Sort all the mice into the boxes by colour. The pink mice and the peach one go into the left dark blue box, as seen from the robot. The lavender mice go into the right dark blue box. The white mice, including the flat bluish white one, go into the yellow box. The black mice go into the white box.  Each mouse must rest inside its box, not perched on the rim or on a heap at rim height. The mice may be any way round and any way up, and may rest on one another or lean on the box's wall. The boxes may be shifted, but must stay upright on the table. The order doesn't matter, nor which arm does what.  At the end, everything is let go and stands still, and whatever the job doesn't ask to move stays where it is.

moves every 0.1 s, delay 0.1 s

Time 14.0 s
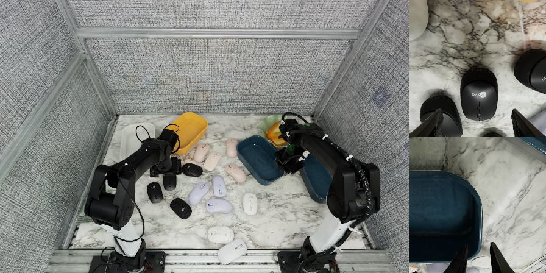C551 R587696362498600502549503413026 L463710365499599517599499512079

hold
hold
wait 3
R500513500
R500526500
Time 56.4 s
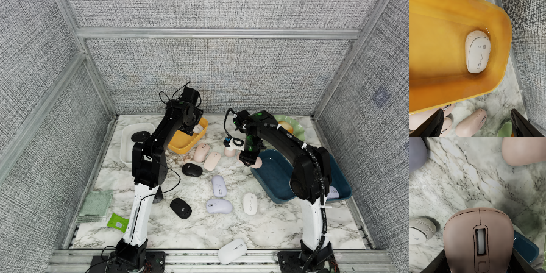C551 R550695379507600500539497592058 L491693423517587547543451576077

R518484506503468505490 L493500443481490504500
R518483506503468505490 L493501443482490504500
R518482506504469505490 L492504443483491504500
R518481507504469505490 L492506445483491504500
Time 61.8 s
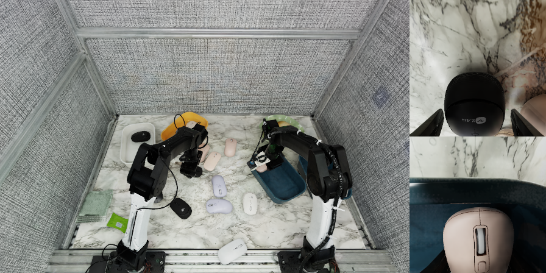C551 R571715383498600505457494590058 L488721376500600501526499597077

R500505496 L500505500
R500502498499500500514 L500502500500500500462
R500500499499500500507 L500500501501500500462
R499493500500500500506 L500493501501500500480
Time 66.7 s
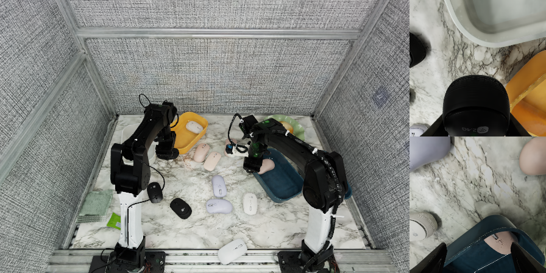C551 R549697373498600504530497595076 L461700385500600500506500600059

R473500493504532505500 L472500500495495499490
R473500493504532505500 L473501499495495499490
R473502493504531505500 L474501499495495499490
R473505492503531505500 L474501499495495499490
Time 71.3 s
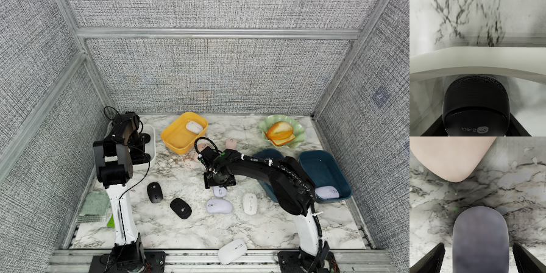C551 R519718361494599516599504512080 L425721390501600495482505598059

R503503496 L498489508505500502490
R503501497 L498490506504500501490
R501499499499500500460 L498493504503500501514
R501499500500500500460 L499496502501500501509
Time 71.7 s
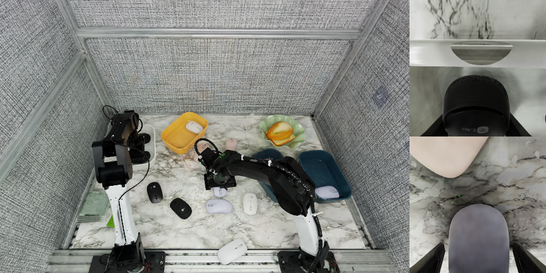C551 R520720360495599515599503512071 L425718392501600499482501598060

R501492500500500500478 L499493501500500501508
R501486500500500500482 L499490500
R501471500500500500482 L499478500
R500456500500500500482 L500469498
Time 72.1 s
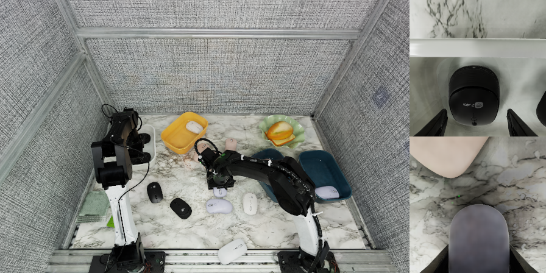C551 R520719360495599515599503512058 L425716393500600502482498598069

R499442502 L500462496498500500511
R498433503 L500460492497500499511
R501446501 L501474489495500499506
R503464499 L502488488494500499500
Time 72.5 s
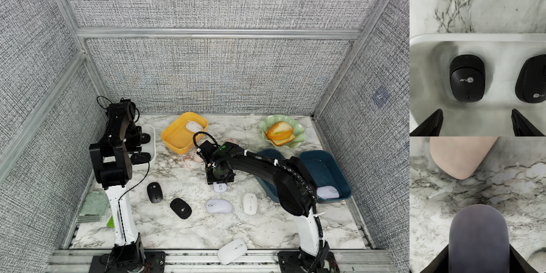C551 R519708361495599515599503512058 L424703396499600505482495598079

R506481497 L503500487494500499500
R504488498 L502504490495500499500
R501487500 L501504493496500499500
R500487502 L501504493496500499500
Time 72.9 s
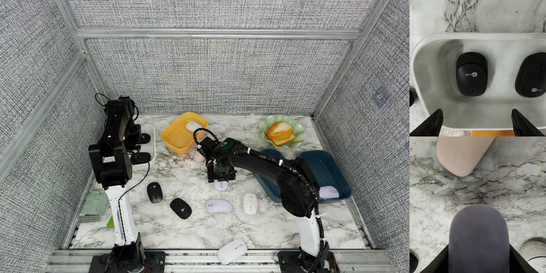C551 R520704360496599513599502512058 L424701394499600503482497598079

R499487502 L501504495497500499500
R498488503502500502490 L501504497
R499490503 L501504499
R499494502 L500503499
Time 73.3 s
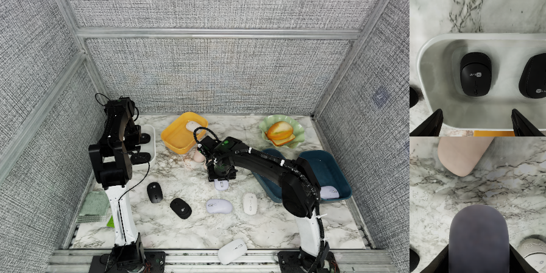C551 R520702360496599514599503512058 L425701393500600501482499598079

L501503499
L501503500
L501503500
L500503500
L500503500
L501503500
L501503500
L501503500
L500503500
L500503500
L500502500
L500502500
L500502500
L500502500
hold
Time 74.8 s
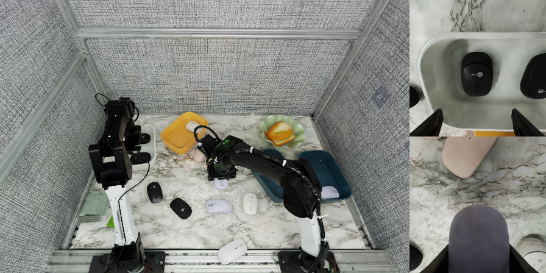C551 R520700360495599515599503512058 L425701392500600500482500598079

hold
hold
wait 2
R508499502500503500490 L508495498501504501500
R516497503500506500490 L516490494501507501500
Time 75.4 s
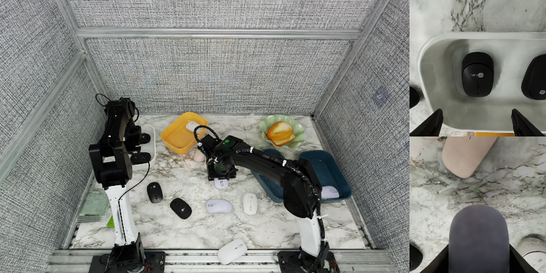C551 R520700360495599515599503512058 L425702392500600500482500598079

R525493504500510501490 L525484489502511501500
R535490505500514501490 L534473488504515501500
R538485506500516502490 L538469487507517501500
R537484506500516502490 L538471488509518501500
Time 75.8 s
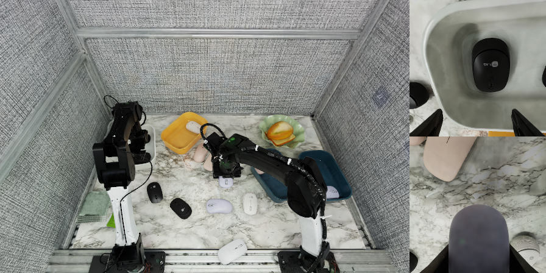C551 R527699362496599515600503503058 L433703388501600495492505600079

R537487504500516501490 L538480486508518500500
R538490500499516500490 L537486488508518500500
R539492499498516500490 L538489489508518500500
R540491500498516500490 L538489490508519500500
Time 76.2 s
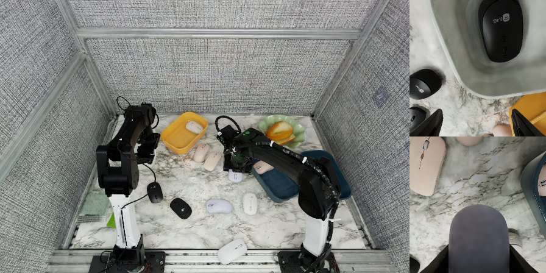C551 R537695365497599517599505488058 L446701381500600497511503599079

R541493501499516500490 L539488490509519500500
R540495500499516500490 L538488491509518500500
R540498499499516500490 L538489490509518500500
R539499500499516500490 L538489490509518500500
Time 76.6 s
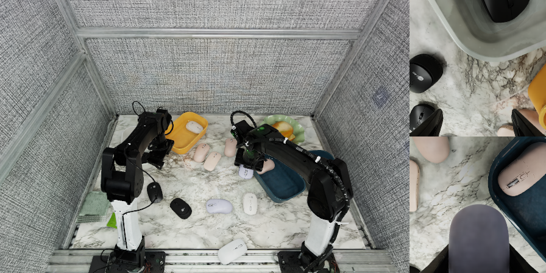C551 R550692368499598517596506472058 L459702376500600499530501595079

R539500501499517500490 L538490490508518500500
R539500501499517501490 L537490490508518500500
R539501501500516501490 L537490490508517500500
R538501501500516501490 L536490489508517500500
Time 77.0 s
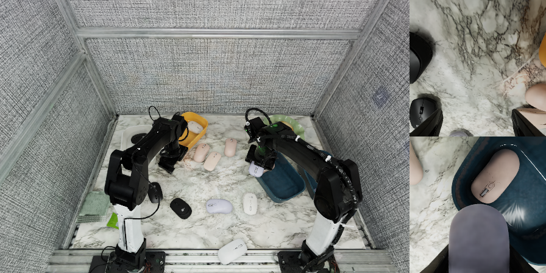C551 R562692369501599517590506456058 L473704370500600501548499588079

R536500502501516501490 L536489489509517500500
R535500503501516501490 L536489490509517500500
R536501503501516501490 L537489490509518500500
R536501503501516501490 L537490490508518500500
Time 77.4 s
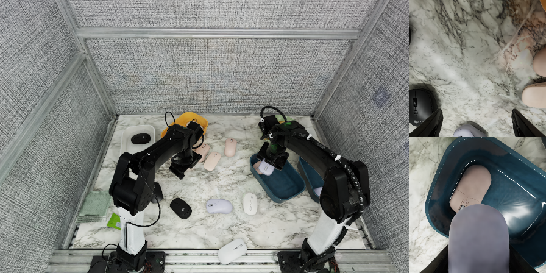C551 R574692371504599516581507442058 L485705365501600503564498577079

R536502503502516501490 L537491489508517501500
R535502503502516501490 L536492489508517501500
R535502503502516501490 L536494489507517501500
R535502504502516501490 L537496490507517501500
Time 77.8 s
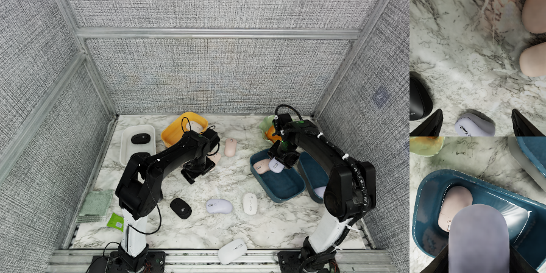C551 R586693373506598517570508429058 L498706359501600505577496563079

R536503504502516501490 L538497492506517501500
R535504504502516501490 L540498493506517501500
R535506504501516501490 L541497494507518501500
R534507505501516501490 L540496493507518501500
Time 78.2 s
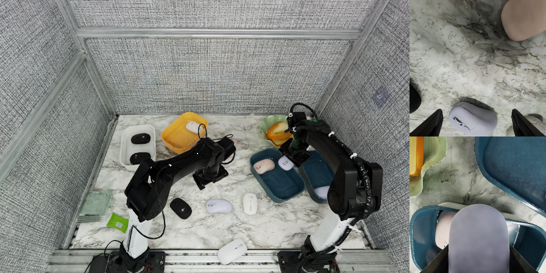C551 R598692375508598518557510419058 L510707353500600507588496548079

R534508506501516501490 L541496492507518501500
R534509508501516502490 L541496492506517501500
R535510510501516502490 L540497491506517501500
R534509511502516502490 L539497491506517501500
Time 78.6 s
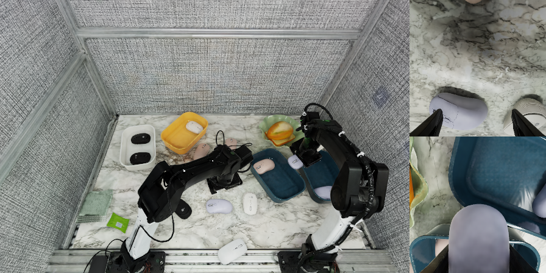C551 R610693375510598518543512411058 L524709348501600510595496530079

R533510511502515502490 L538497489506518502500
R532510510502515502490 L538497489506518503500
R521509508501511501490 L525495494505513502500
R519510507501510502490 L522495495504511502500
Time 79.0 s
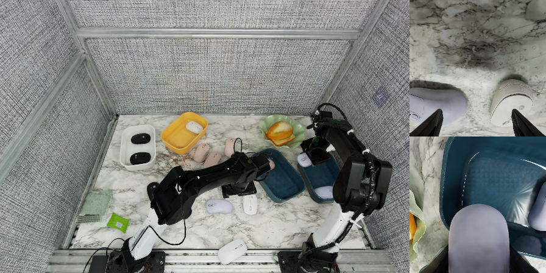C551 R621695377513598518529514405058 L537710343503599512599496512079

R518512507501509502490 L519495496504511502500
R519512507501509501490 L522495497504511502500
R515511506501508501490 L515495498504508502500
R511510505501507501490 L514495496504508502500
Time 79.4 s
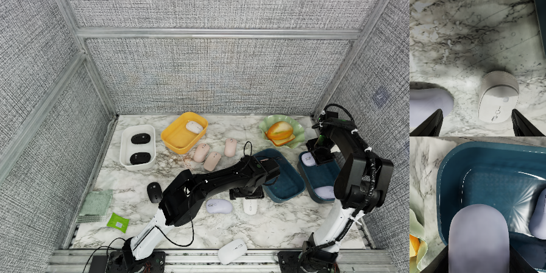C551 R627697379514597517521514403058 L544711341503599513600497502079

R509509506501506501490 L511494497504507502500
R511510506501506501490 L512494499504506501500
R511511505501505501490 L511495499504506501500
R510510504501505501490 L510495499503505501500
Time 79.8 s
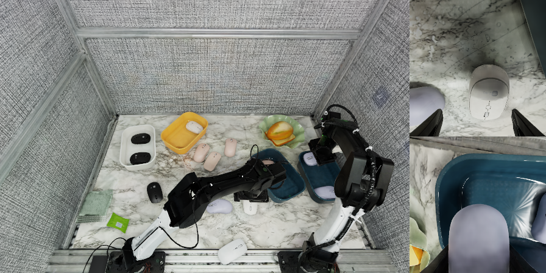C551 R629698379515597518516515402058 L548711339502599514600499496079

R508510504501505501490 L510494500503505501500
R508510503500505502490 L510494500503505500500
R508511503500504502490 L509494500504505500500
R506510503500503502490 L506494500503504500500
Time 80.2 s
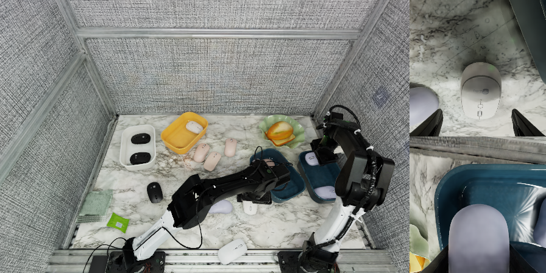C551 R632699380515597518512516402058 L550712338502599514600499492079

R503508503 L505494502503502500500
R500507503 L503494503503501500500
R500507503 L503494504503501500500
R500507503 L503493503503501500500
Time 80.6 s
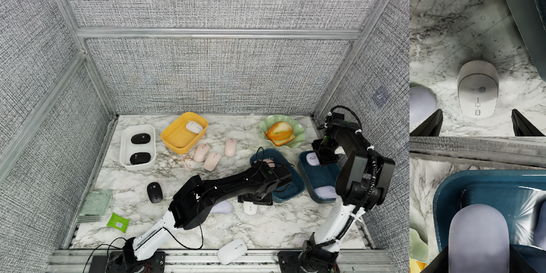C551 R633699380515597518511517402058 L551712337502599514600500490079

R500506502 L503493503503501500500
R500503501 L502494503503501500500
L501497501
hold
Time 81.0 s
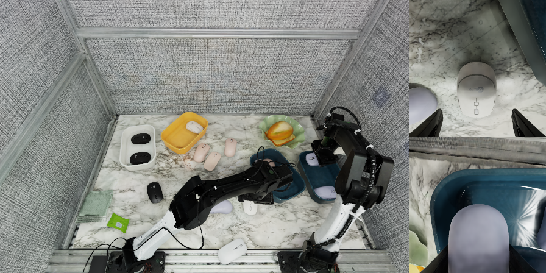C551 R633701380514597518510517402058 L552711338502599516599500490079

hold
hold
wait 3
L499512501500500499505
L498524502500501499505
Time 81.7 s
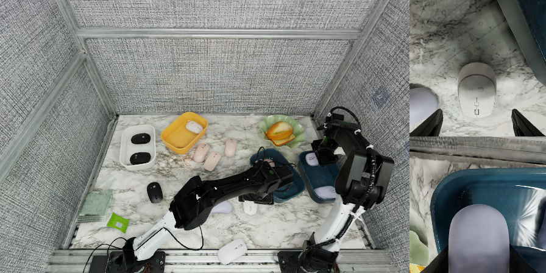C551 R633701380514597518510517402058 L552711338501599517599500489080

R499514504 L497534502
R499528507 L501533503
R499536506 L506519504501500496500
R497541501 L507511504501500496500
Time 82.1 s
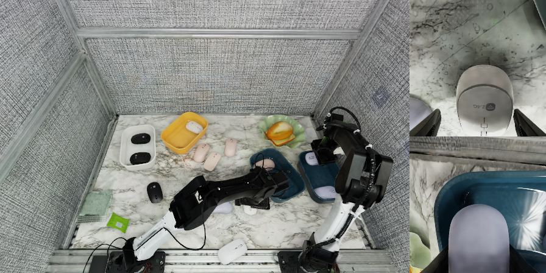C551 R634704382514597519510518402058 L549720337499599516599503488083

R497537499 L505505503501500497500
R497532500 L502505501
R498523501 L499506501
R497517500 L498506501
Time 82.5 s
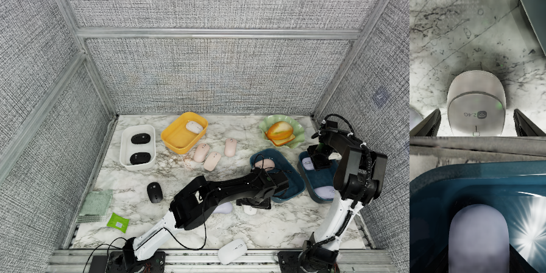C551 R634714382514597518509517402058 L551721338502599517599500488083

R497511499 L498504500
R496509497
R496509495
R496509494
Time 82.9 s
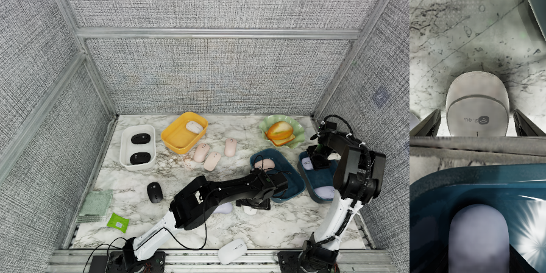C551 R634715383515597520509519402058 L551723338502599517599500488083

R497507494
R497505497
R498502499499500500514 L500499500499500500460
R498500500499500500510 L500499500500500500460
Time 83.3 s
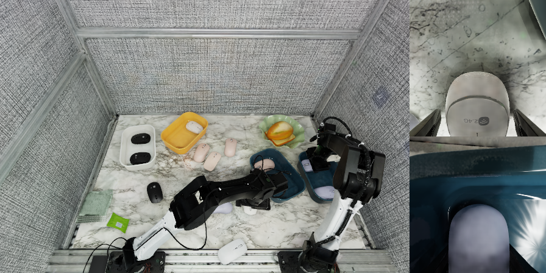C551 R634717382514597518509517402059 L551723338502599517599500488074

R498492500500500500508 L500493499500500500477
R499486500 L500486499500500500483
R499470500 L500471500500500500483
R499453501 L501456501500499499483
